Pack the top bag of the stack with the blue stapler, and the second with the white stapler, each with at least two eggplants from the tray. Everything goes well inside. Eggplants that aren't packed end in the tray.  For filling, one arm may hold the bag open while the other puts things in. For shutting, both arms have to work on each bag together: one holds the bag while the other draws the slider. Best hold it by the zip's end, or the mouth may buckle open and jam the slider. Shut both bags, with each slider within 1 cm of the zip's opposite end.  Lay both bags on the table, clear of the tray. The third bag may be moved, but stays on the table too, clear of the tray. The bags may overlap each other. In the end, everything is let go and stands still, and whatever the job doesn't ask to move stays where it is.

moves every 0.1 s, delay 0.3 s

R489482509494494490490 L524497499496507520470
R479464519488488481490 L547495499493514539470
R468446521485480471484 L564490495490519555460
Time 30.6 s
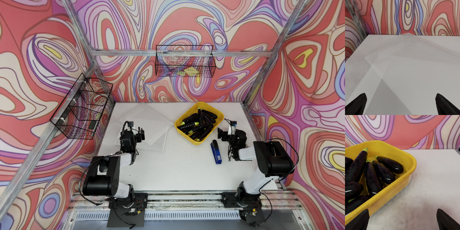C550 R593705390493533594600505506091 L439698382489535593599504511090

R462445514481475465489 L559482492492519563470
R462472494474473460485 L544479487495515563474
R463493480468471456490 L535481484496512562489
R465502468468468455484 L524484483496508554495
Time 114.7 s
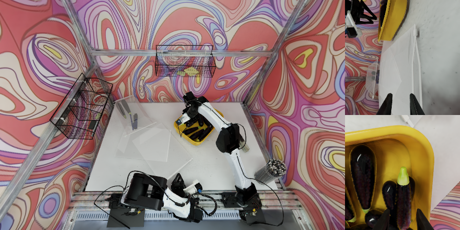C550 R527700404483595528442468575037 L512709312503533594527591467022

hold
R496513503501501499500 L497509506496500498500
R492526506503501497500 L495516512494500495500
R490535508503501497500 L496519514491501493500
R489540508502500497500 L503516514489501489500
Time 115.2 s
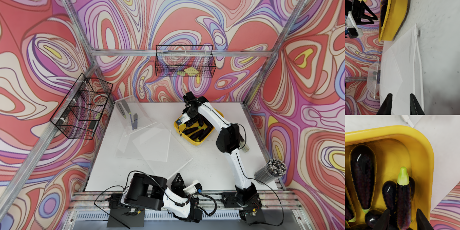C550 R527700405483595528442468575037 L511709312503533594526591468022

R490532509 L510512509490502488500
R493523509 L513510505491502489500
R496513507 L512510506493502491500
R497507504 L510509508494501492500
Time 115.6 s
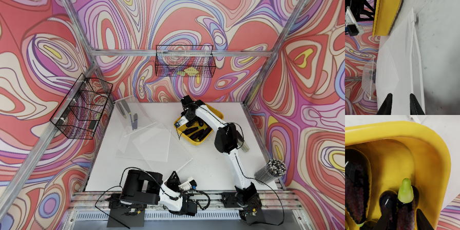C550 R526709406486595529441469574037 L506715317502537593526590464022

R498505501501501500481 L508508510495501493500
R499506500500501500481 L509506509495501493500
R499506499500501500490 L511503506496501492500
R499506499500501500495 L512501503496501492500
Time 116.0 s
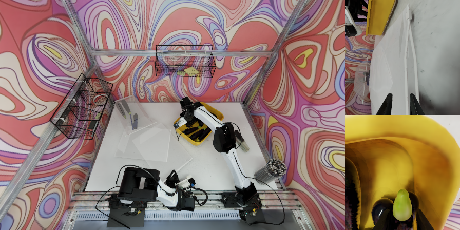C550 R524712408486594530441467574032 L505719320504540592527588461022

R499505499500501500495 L511499504496502492500
R499502499500501500495 L507499507496501493500
R500501498499501500505 L506498508496501494500
L509497507496501493500
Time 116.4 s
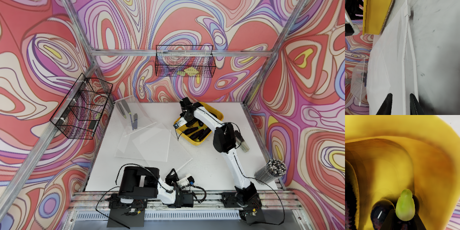C550 R524713409486594531441467574023 L504721322504540591528587460022

L511497503497502493500
L512497501497502493500
L512497500497501493491
R500501498 L511496500497501493491
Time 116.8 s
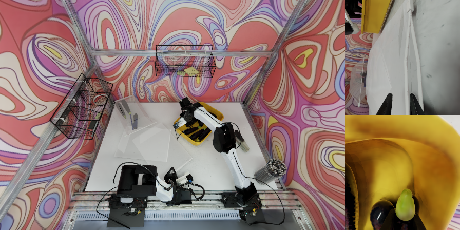C550 R524714409487594531442467574023 L503721324504541591528587460022

L511496500497501494495
L511496500497501494500
L509497500497501494500
L507498500498500496500
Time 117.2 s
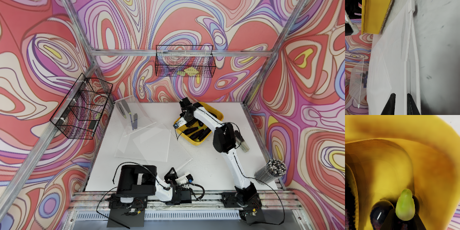C550 R524714409487594531442467574023 L503721324505541591528587460014

L504499500499500497492
L502500500499500499492
hold
hold
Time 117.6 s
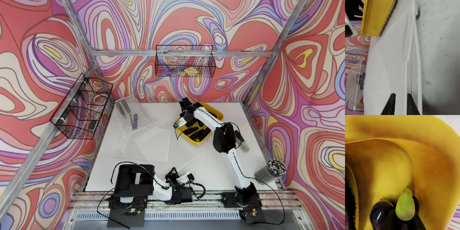C550 R524714409487594531442467574023 L505720324507543590532585457011

hold
hold
L501500500500500499490
hold
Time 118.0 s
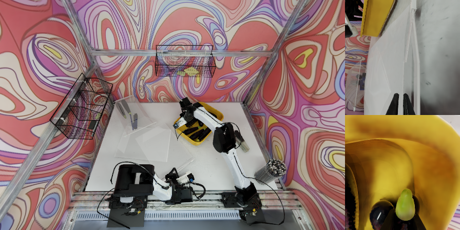C550 R524714409487594531442467575023 L505720325507543590532585457005

hold
hold
hold
hold
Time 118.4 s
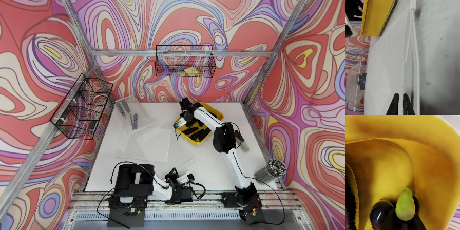C550 R524714409487594531442467575023 L505720325507543590532585457005

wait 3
R500482495 L502483499499500498496
R502464490500499502500 L503467498498501497496
R499447480499497506500 L504452497496501495496
R496432474499495511500 L501449497495502496496
R491417464499492518500 L494453497494503499497
R487411457499490523500 L489457497493503501497
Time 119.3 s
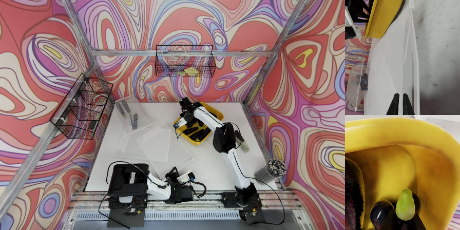C550 R525713406487595528441470575023 L507714324510543590536583457004

R485416450498488525500 L484459498491503502497
R485423448497487527500 L483458499490502501497
R485431445497486527500 L479459500489502500498
R486432444498485528500 L476461501488502500498
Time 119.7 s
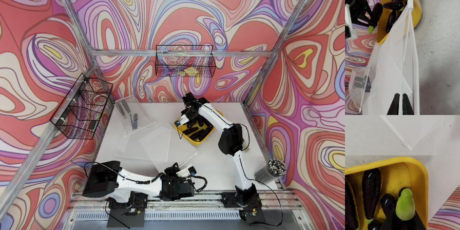C550 R522694396470593522442464574023 L508696324516547587544575451003

R487429445501485530500 L473463501487502501498
R488426445503484531500 L472465501486502501498
R491426444504484532500 L470467501486503501498
R493427443506483533500 L469468500486504501498
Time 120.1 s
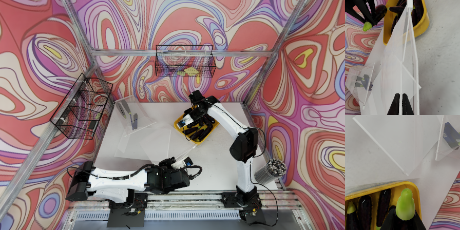C550 R518678379447584510444457571023 L503679325521554582551566444003

R497432440507482533500 L468470500487504501498
R499434438508482533500 L470471498488505501499
R497439436509481532500 L475477496489506501499
R494442433509480532500 L478480496491506501499
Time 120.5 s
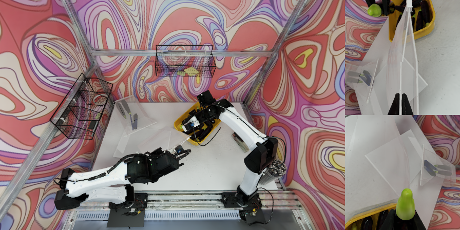C550 R516661361425566499449443564023 L494664328524561575556554438002

R487448428507478529500 L484486497493505502499
R483453423503476526500 L488488499496503501499
R482459426501477522500 L495492499
R484463428498478519500 L497494501
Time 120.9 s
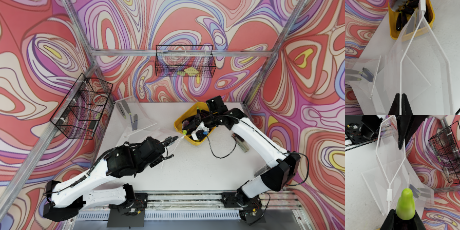C550 R515647342411544489457426552023 L486655328528568568556546431001

R488466432497479516500 L500494503
R493468438496481514500 L501493505503498499500
R498473450497485512500 L501492506503498498500
R501477460497488510500 L502491506503498498500
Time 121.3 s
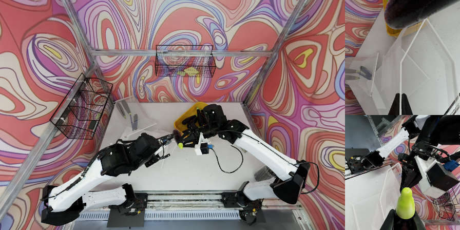C550 R507638320409526467461418542023 L483654327529572563553543427001

R503481472498492507500 L502492506503498498500
R504484482500495506500 L502494505503499498500
R505486491501499506500 L501499503
R506488495502500506500 L500503501
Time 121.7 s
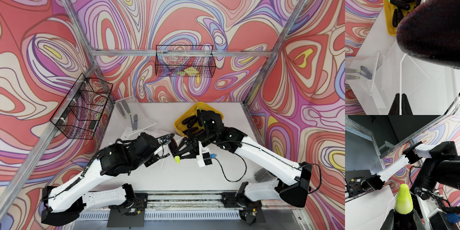C550 R504633305414517452461417540023 L483653327530571564554543427001

R506488496503501505500 L499504499
R506487496504501505500 L499504499
R506487496504501506500 L499505499
R506486496504501506500 L499504499
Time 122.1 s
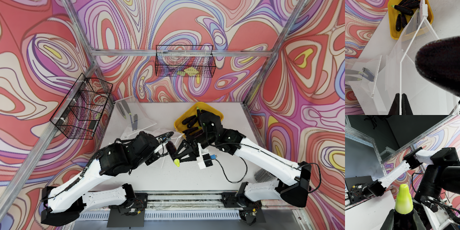C550 R503633303416515448460418541023 L484651328531568566556544429001

R505488497504501505500 L499504499
R503493499503501503500 L499504499
L499504499
R499502502 L499503499
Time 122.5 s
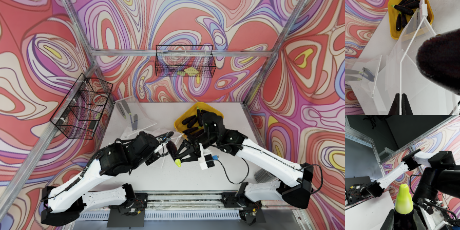C550 R505630302415513449463416539023 L484651329530568566556544429001

R499502502
R499502502
R499502502
R499502502
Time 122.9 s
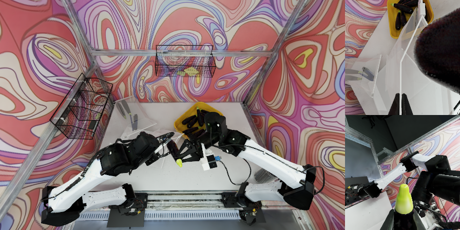C550 R505629301415512449465415538023 L484652328530569566555544429001

R499502502
R499502501
R499502501
R499502501
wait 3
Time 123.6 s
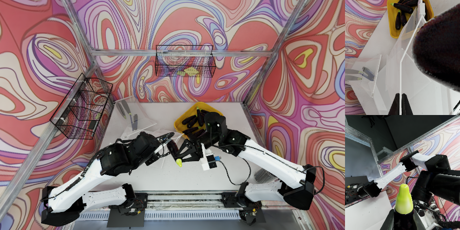C550 R505629302415512449465414538023 L483652328530569566555544429001

R496506498
R492511496
R489514496
R488514498
R488513503
R489515507
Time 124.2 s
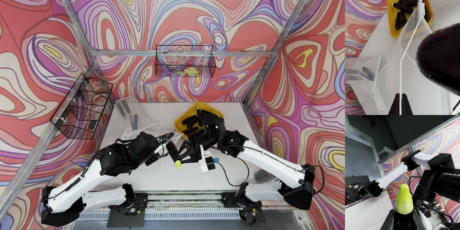C550 R504632301415513449464415538023 L483652328530569566555544429001

R490516509 L500499500501500501499
R492518510
R493521511498502500500 L501498500503499502499
R494523512497503498500 L501497501505499502499
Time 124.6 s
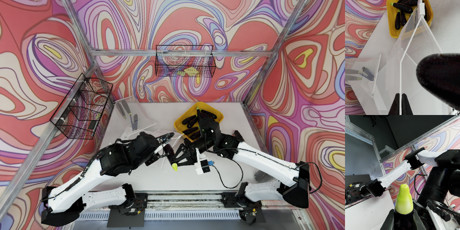C550 R501638301415513449464414537023 L483652328530570565554544429001

R492523516495509496500 L502497502506499503500
R490521522493514494500 L501496504507497502500
R487517530491520492500 L501495504507497501500
R485514536490523490500 L501495504506497501500
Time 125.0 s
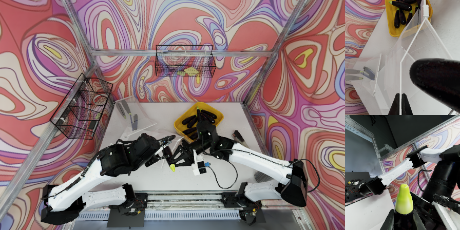C550 R499643302415512449466413536023 L483653327528570566551547428001

R485510537490523491500 L500494505505496500500
R486507535492521492500 L500495505504496499500
R489503529493517494500 L500496505503497499500
R492499523495514496500 L501496504503497499499
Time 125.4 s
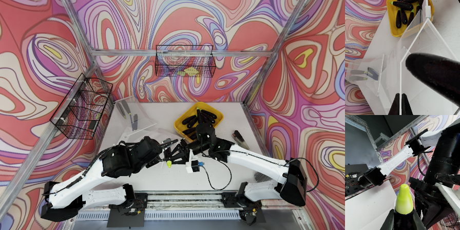C550 R496648309408516463467418546023 L483653327526568568549552430001

R495495516497509499500 L501497503502498499499
R496492511498506500500 L501498502
R497491507498504501500
R497491506499503501500
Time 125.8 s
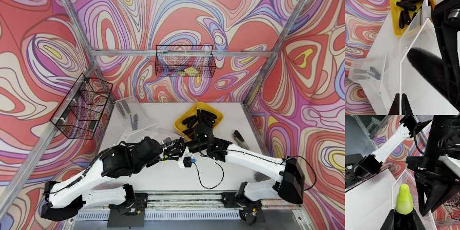C550 R493652316405521476469423555023 L483653328525566571551553432001

R498490505499502501519
R498490505499502501519
R498492504499501501511
R499497502
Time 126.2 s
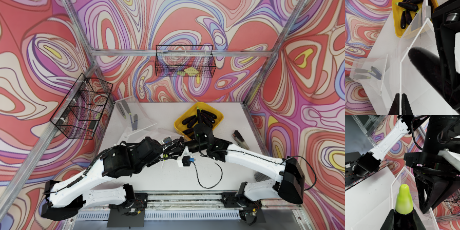C550 R493652317405521479470423557026 L483652328524566571551554433001

hold
hold
hold
hold
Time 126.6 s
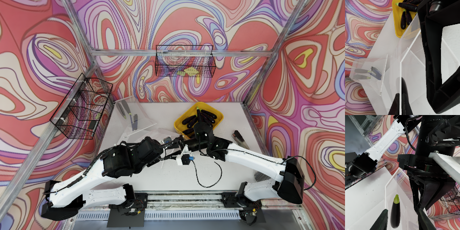C550 R492650318404520480472423558041 L483652328524565572552554433001

hold
hold
hold
hold
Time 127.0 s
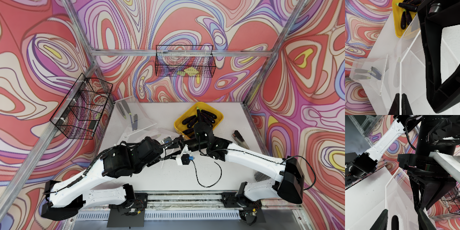C550 R492650318404520480472424558041 L483652328524565572552554433001

hold
hold
hold
hold
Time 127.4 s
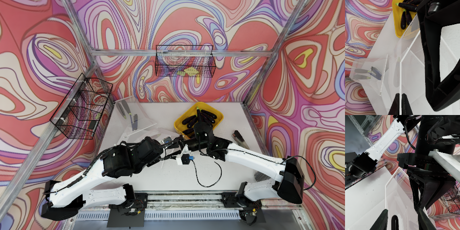C550 R492650318404520480472424558041 L483652328524565572552554433001

R509499497
R519499495
R528493500499501499500
R535488504498503498500
R531483518493507495500
R525481530489510492500
R518479545484516490500
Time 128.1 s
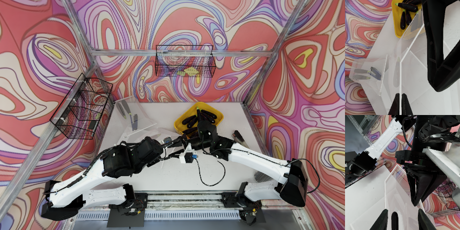C550 R497648320404520483473424560041 L483652328525566571552553433001

R515486554478519487500
R514499560473523485500
R515507564471526485500
R517513565471528486500
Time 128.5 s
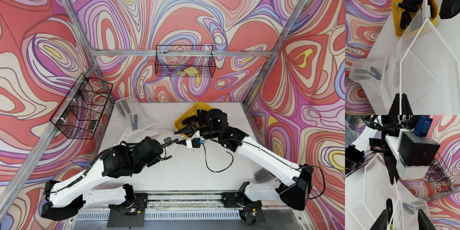C550 R505638333403523495480429568041 L483652328525566571552553433001

R518515566472529488500
R519520566473530489500
R521524566474531491500
R523528565475531492500
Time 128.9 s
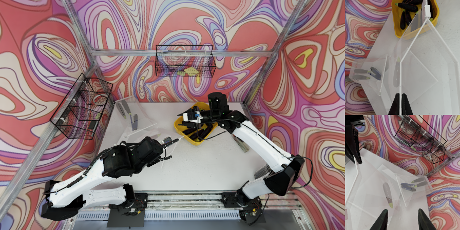C550 R509635355407534513494450586041 L483652328525566571552553433001

R525529565476532493500
R528532564477533494500
R530535562478533494500
R532540558479533494500
